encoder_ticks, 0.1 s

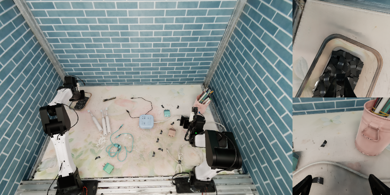R joints -7 90 21 41 -1 1, 377 -348 62, 88 -10 -47, -12 -99 -1, 92. L joints 12 137 116 -39 -1 0, 570 419 61, 49 11 -86, 21 -98 -1, 14. Camera -133 -47 881, 65 -2 -76, -3 -100 0
1967,3068,2291,2517,2041,2056,92,2179,3602,3367,1603,2038,2042,14

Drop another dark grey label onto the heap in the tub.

1967,3068,2291,2517,2041,2056,92,2180,3604,3373,1618,2047,2052,0
